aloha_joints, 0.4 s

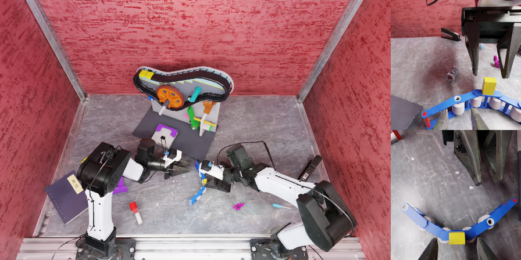R joints 32 84 40 -11 -33 -38, 239 -59 81, 14 70 -70, 98 -18 1, 41. L joints -20 117 41 50 69 24, 294 24 77, -5 -99 -16, -100 5 2, 26. Camera -132 21 962, 57 -3 -82, -1 -100 3
[-0.354, 2.044, 0.714, 0.868, 1.203, 0.415, 0.28, 0.555, 1.470, 0.689, -0.191, -0.570, -0.669, 0.45]

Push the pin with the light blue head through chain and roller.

[-0.354, 2.044, 0.714, 0.868, 1.203, 0.415, 0.27, 0.473, 1.404, 0.797, -0.551, -0.422, -0.784, 0.57]
